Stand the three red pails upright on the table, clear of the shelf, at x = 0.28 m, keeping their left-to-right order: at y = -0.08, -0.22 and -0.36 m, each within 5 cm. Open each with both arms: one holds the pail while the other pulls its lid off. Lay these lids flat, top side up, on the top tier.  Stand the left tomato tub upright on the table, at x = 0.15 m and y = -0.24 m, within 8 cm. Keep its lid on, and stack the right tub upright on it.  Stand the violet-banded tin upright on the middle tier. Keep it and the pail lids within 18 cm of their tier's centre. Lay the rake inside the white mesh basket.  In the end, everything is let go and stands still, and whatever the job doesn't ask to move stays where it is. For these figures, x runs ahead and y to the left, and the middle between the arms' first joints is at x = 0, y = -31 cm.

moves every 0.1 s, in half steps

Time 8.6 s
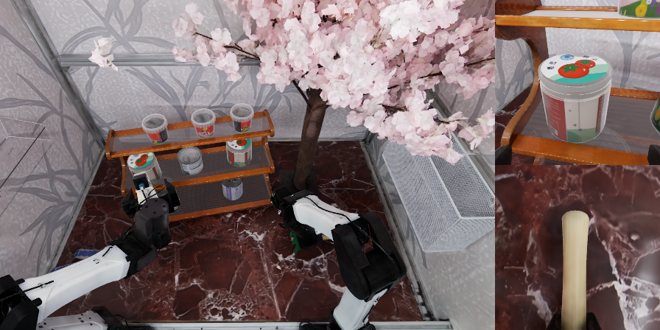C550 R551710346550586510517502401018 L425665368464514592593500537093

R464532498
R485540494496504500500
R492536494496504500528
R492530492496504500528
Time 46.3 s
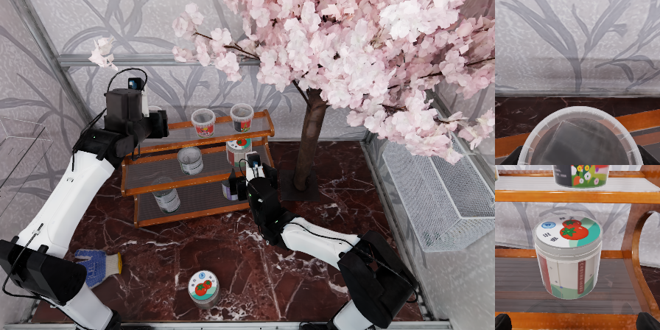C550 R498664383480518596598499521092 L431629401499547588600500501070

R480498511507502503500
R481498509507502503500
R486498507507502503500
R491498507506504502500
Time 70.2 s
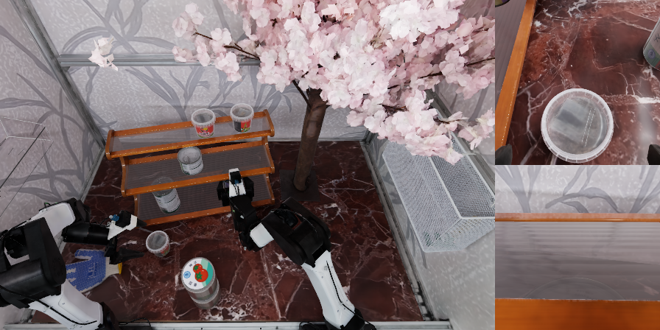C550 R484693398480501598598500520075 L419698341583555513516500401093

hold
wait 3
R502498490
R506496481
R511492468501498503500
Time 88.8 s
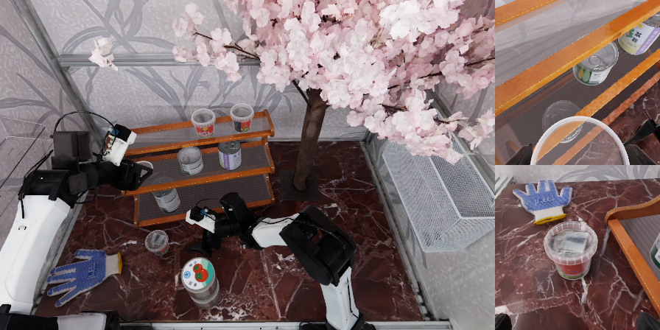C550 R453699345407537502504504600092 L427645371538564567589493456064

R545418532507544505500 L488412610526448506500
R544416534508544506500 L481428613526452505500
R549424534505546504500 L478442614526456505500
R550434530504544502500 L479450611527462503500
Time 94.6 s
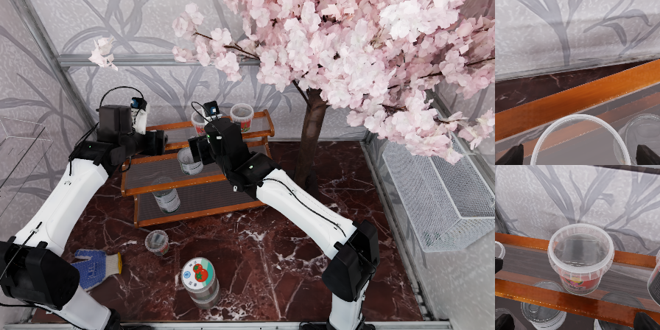C550 R471633389462534586592501540087 L428646399513558580599500484077

R481538572493500495500 L501494503
R486542564493500495500 L501494503
R485534557 L504494502
R486526555 L501470487
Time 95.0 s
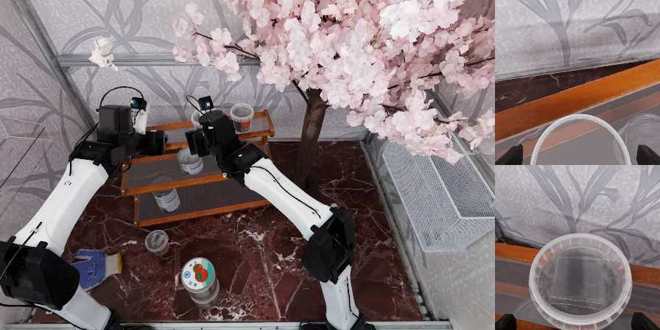C550 R467638399463537585592501539085 L428646399513558580599500483078

R486524555 L498446473
R494520539 L488444447503516499516
R501516522 L478450423503530499516
R508510508 L480470429503530499508
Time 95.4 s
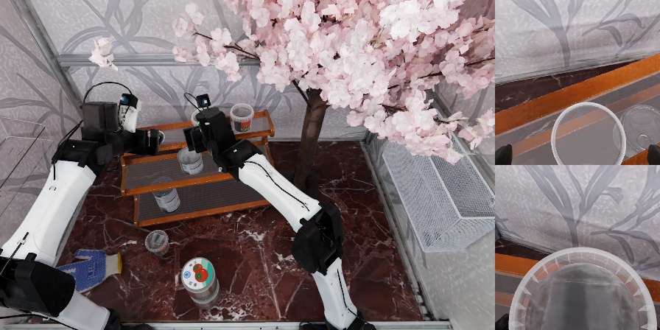C550 R465641404463537585592502539085 L423638393517557580598500479093

R508502506 L487490423500538500500
R508502506 L496510422497548501500
R508502506 L503520436496544500500
R508502506501500498495 L497512429498546499500
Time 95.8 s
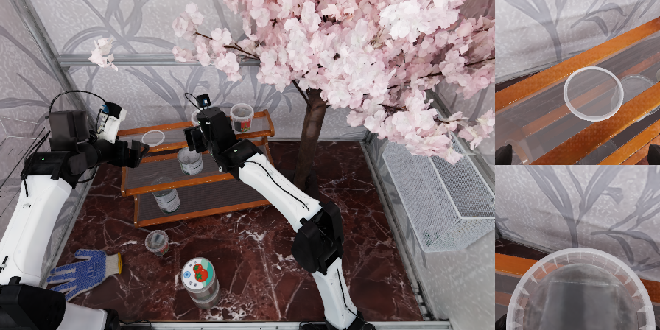C550 R465641404463537585592501539084 L418638383529557577593501464093

R507502505501500498495 L501506420501554498500
R503502503501500498490 L507506431499546497500
R500502500501500498490 L507518427499550497500
R498502499500500500490 L516532420499556497500
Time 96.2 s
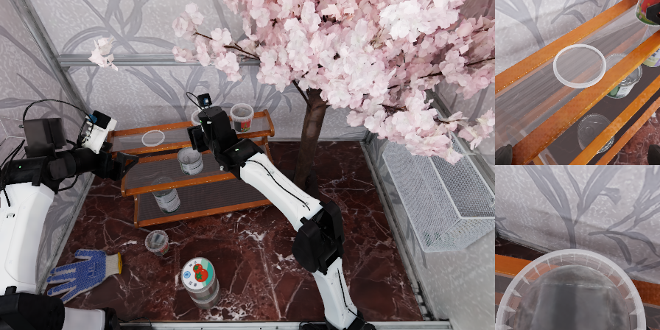C550 R466641405463537585592500540071 L415639375542557570585502448093

R498502499500500500490 L520556415500562496500
R498502499500500500490 L518566416500560496500
R498502499500500500490 L529554432502552494500
R498502499500500500490 L534554440503550493500
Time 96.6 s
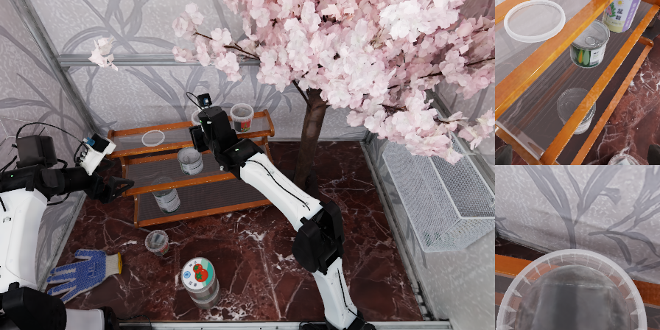C550 R466641405463537585592500540063 L414648366555559559573500432093

R498502499500500500495 L532560444505550493500
R500502500500500500495 L529566447503546493500
R500492500500500500495 L527568451501544492500
R500486500500500500505 L526562459500538489500
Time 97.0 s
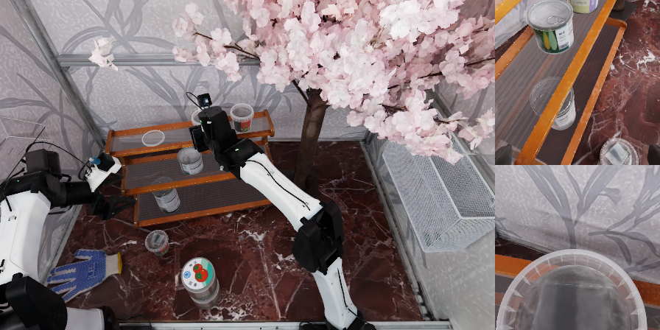C550 R466641405463537585592500540062 L416657359565559548558502418093

R500482500 L523554462500534489500
R500478500 L521542465500528489500
R500476500 L519532469498524488500
R500476500 L521526472497520488500
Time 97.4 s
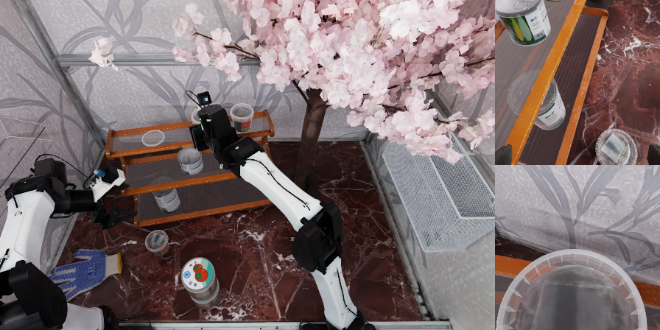C550 R466640405464538585592500540063 L417665355571558539545504411093

R499474502 L518518477497514488500
R497472501 L517510481495508487500
R497470501 L515504485495504487500
R500472500 L514502487493502486500
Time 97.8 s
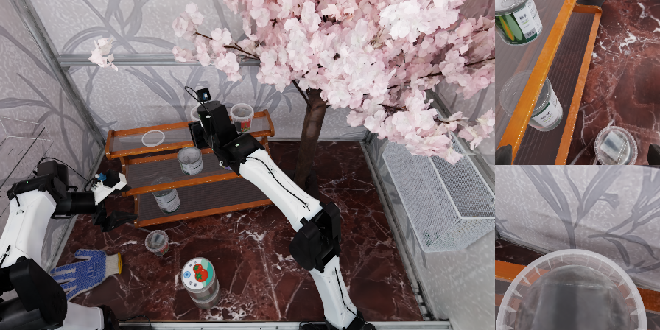C550 R466637405463538585592500540063 L417667355572558537541506409093

R500472500 L514502487493502486500
R500478500 L514500487493502486500
R500484500 L512500488492502488500
R500490500 L508500490495502491500
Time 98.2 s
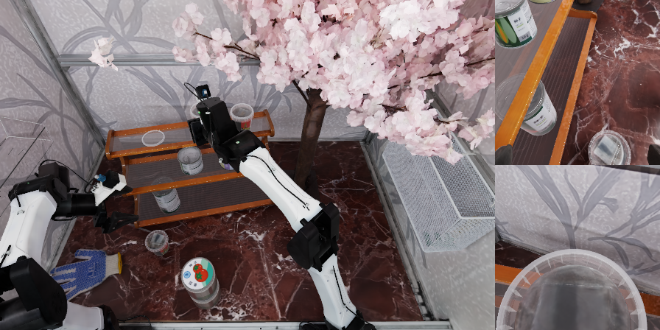C550 R466635405464538585592500540063 L418667353575556535541502409093

R500492500 L504502495496500494500
R499490502
R499488502
R497488501
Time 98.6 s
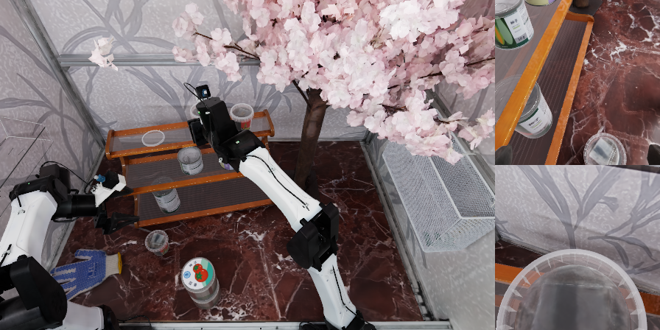C550 R466635405464538585592500540063 L419667353577554534541500409093

R498490499
R500494500
hold
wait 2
R513500473500494500500
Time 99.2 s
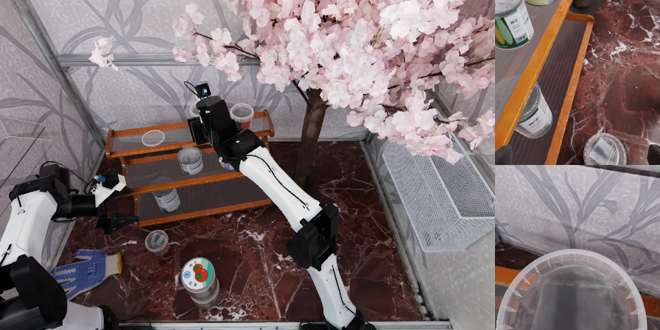C550 R466634405463538585592500540063 L419667353577554534541500409093

R527502446500486500500
R532496433500484500500
R537448422511480509500
R539422419517478516505
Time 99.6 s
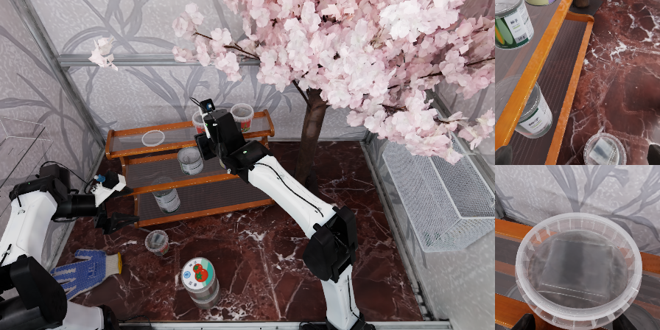C550 R470641395459544580588498547057 L419667353577554534541500409093

R538438425514480513500
R500500500500500500505 L500500500
R500500500500500500505
R498518506
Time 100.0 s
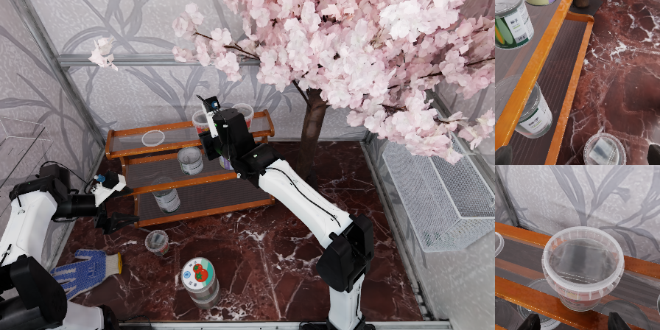C550 R472636392454540579586499550050 L419667353577554534541500409093

R512528488493500495505
R512504488
R509498489500500500505
R511498489500500500505
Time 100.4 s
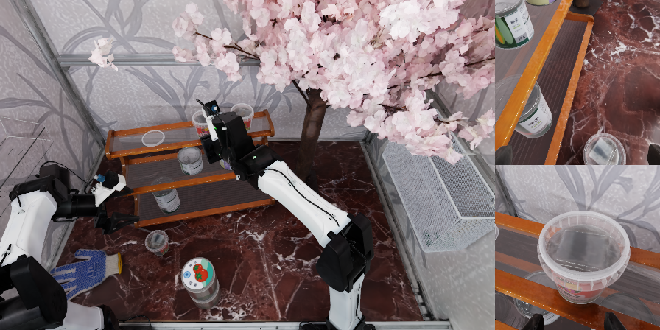C550 R472639392455542579586499550044 L419667353577554534541500409093

R511498489
R508490490500502500505
R508480492
R507482494503500503505
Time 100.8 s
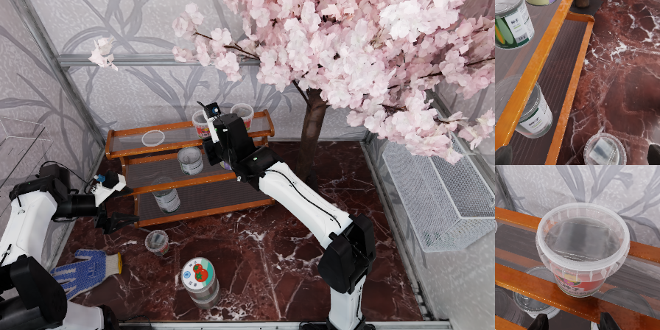C550 R473639391455543578586499550039 L419667353577554534541500409093

R506488496501500503505
hold
R499508502498500499505
R498512504
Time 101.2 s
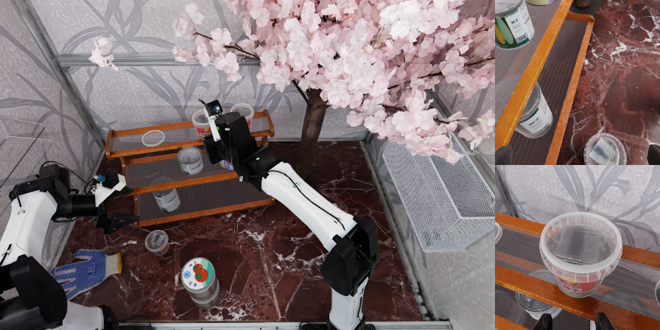C550 R473637390454541579586499550033 L419667353577554534541500409093

R497512503498500499505
R497512503498500499505
R498510504
R498510504498500499505
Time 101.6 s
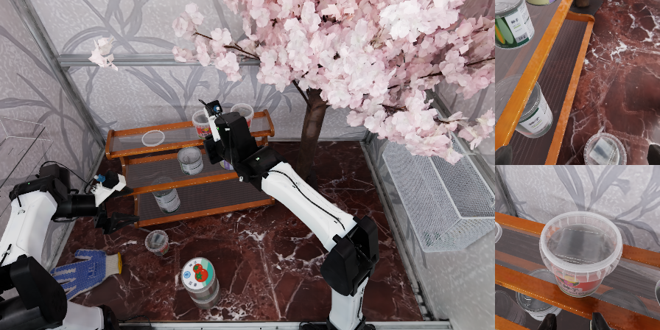C550 R473637390454541579586499550027 L419667353576555534541500409093

R498510504
R498510504498500499505
R498510504498500499505
R498508504
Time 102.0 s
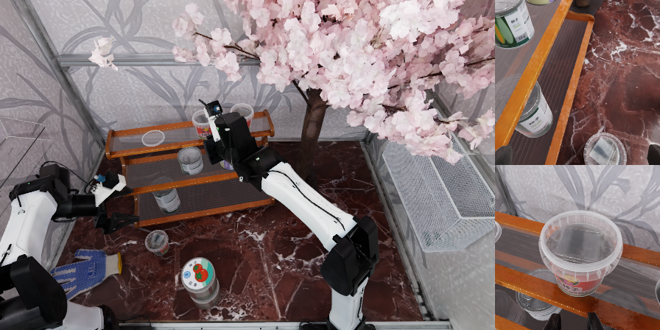C550 R473637390454541579586499550021 L419667353576555534541500409093

R498506504498500499505
R497508501
R497506501498500499505
R497506501498500499505
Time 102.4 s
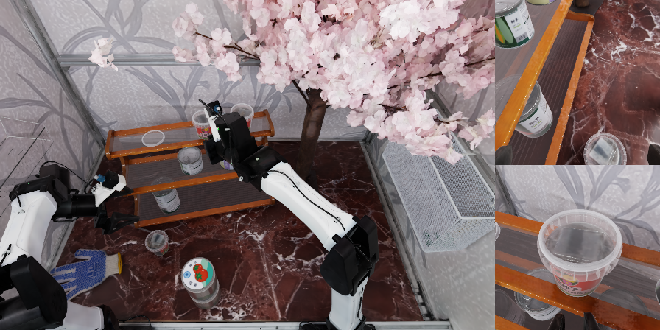C550 R473638390455542579586499550016 L419667353576555534541500409093

R497504501
R498502499500500500505
hold
R501496498500500500505
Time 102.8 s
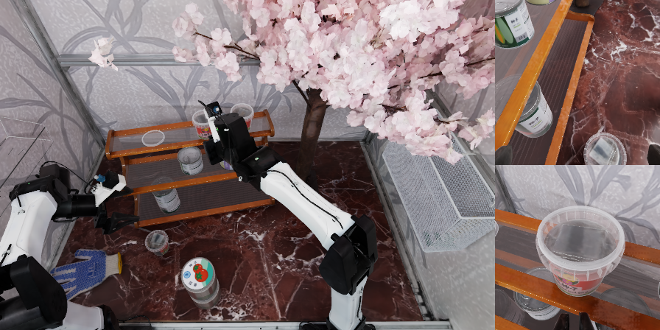C550 R473639390455542579586499550009 L419667353576555534541500409093

R501496498500500500505
R501496498
R501494498502500501505
R501494498
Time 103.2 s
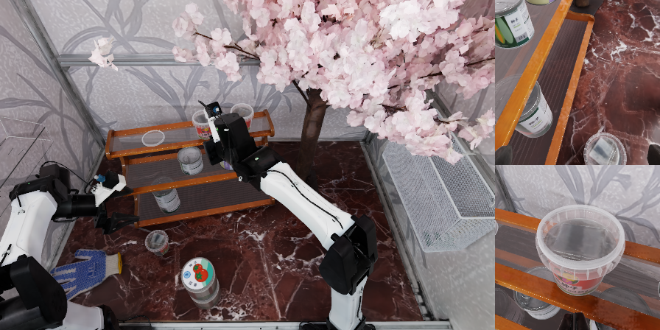C550 R473639390455543578586499550003 L419667353576555534541500409093

R500494500502500501505
R500494500502500501505
R500494500
R500494500502500501505
R500494500
R500494500502500501540
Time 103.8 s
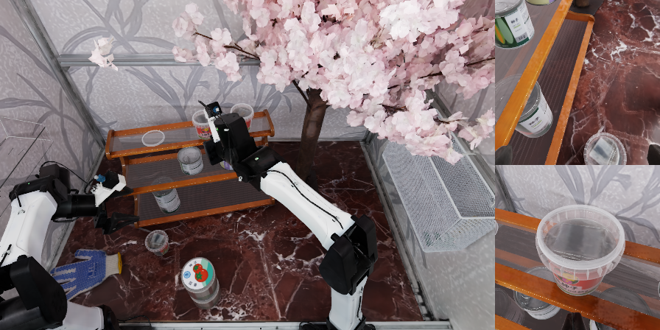C550 R473639390455543578586499550008 L419667353576555534541500409093

R500494500502500501540
R500494500502500501540
R500496500502500501540
R500494500502500501537
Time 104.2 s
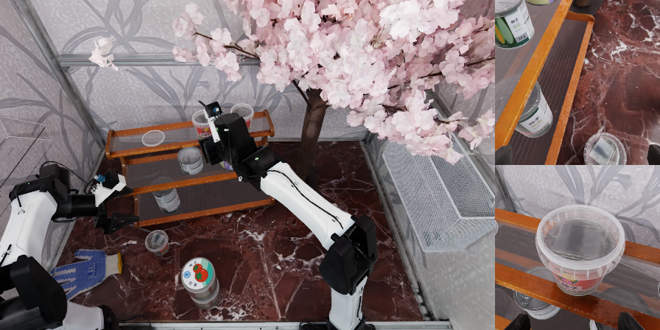C550 R473639390455543578586499550073 L419667353576555534541500409093

R500494500502500501518
R496494505503514503500
R492492510507528505500
R484500528506532507500
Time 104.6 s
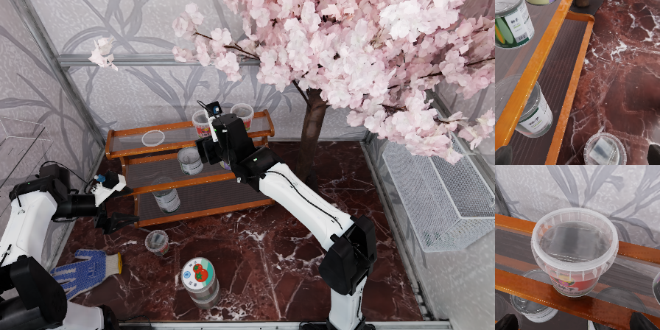C550 R473638391459541582589499545083 L419667353576555534541500409093

R474510546506530507500
R479526561503524503500
R484538565500516500500
R485534561500510500500
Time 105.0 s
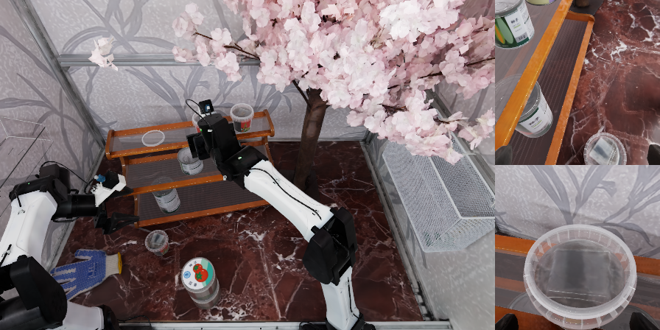C550 R468641398466539586593499537083 L419667353576555534541500409093

R485526557501506503500
R494518545501506503500
R498512530
R498508514
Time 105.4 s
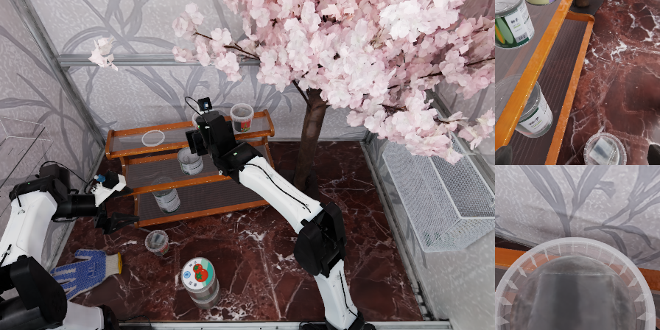C550 R467643403467538586593500536083 L419667353576555534541500409093

R498506510
R499508508
R499508508500502500495
R499508508500502500495
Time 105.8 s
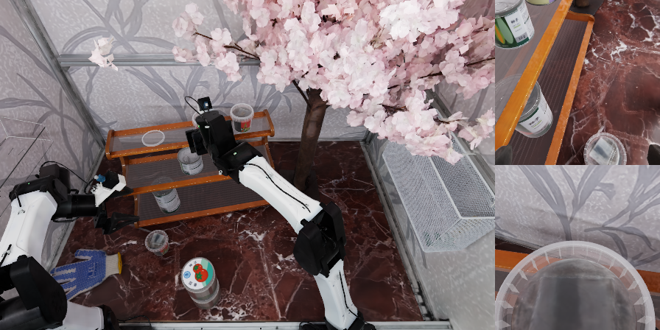C550 R467643403467538587593500536080 L419667353576555534541500409093

R499508508498502499490
R500506504498502499490
R503504503498502499490
R504504500498502499490
